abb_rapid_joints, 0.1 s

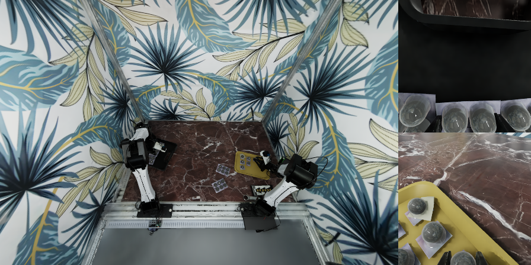R joints -40 108 35 15 -62 -55, 332 -391 28, 75 51 -43, 56 -83 -1, 23. L joints 13 125 96 -65 7 118, 391 377 35, -6 -12 -99, -97 26 2, 49. Camera -103 63 900, 62 -2 -78, -1 -100 2
T_ROB_R: MoveAbsJ [-40.0,107.8,34.7,15.2,-61.6,-54.6], vmax, fine, tool0;
T_ROB_R: g_MoveTo 23.0;
T_ROB_L: MoveAbsJ [13.5,124.9,95.8,-64.6,6.6,117.8], vmax, fine, tool0;
T_ROB_L: g_MoveTo 49.3;

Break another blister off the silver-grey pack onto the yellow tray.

T_ROB_R: g_MoveTo 21.1;
T_ROB_L: MoveAbsJ [13.5,124.9,95.9,-64.6,6.6,118.0], vmax, fine, tool0;
T_ROB_L: g_MoveTo 48.2;
